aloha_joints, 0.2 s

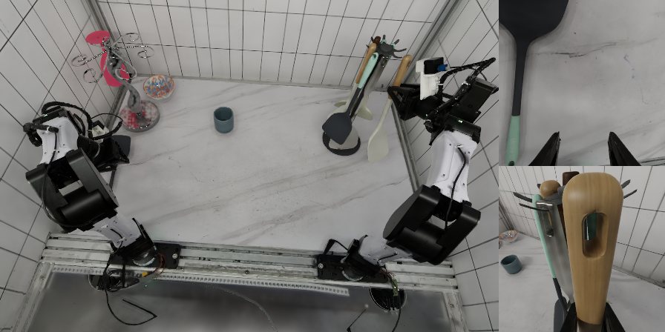R joints -28 81 74 -18 -56 -20, 403 -361 328, 83 49 -25, 50 -86 -3, 19. L joints 38 86 66 -69 22 15, 237 411 117, 23 -29 -93, 33 -87 35, 44. Camera -190 8 867, 51 1 -86, 6 -100 3
[0.660, 1.500, 1.145, -1.208, 0.382, 0.266, 0.47, -0.492, 1.421, 1.295, -0.319, -0.984, -0.344, 0.21]

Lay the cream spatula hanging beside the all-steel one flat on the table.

[0.659, 1.500, 1.145, -1.208, 0.382, 0.266, 0.48, -0.498, 1.393, 1.306, -0.332, -1.005, -0.360, 0.00]
